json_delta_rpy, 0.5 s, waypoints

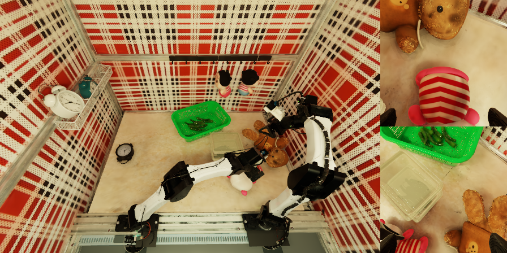R 372 -327 293, 46 48 -75, 71 -70 -1, 94. L 235 -281 118, 28 -64 -72, -90 -43 3, 94. Camera -118 59 880, 64 -1 -77, -1 -100 1

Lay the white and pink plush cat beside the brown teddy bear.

{"right": {"rotation": {"roll": -0.1, "pitch": -0.1, "yaw": 0.0}, "grip": 1.00}, "left": {"position": {"x": 0.4, "y": 0.4, "z": 9.8}, "rotation": {"roll": -0.8, "pitch": -0.7, "yaw": 0.6}, "grip": 1.00}}
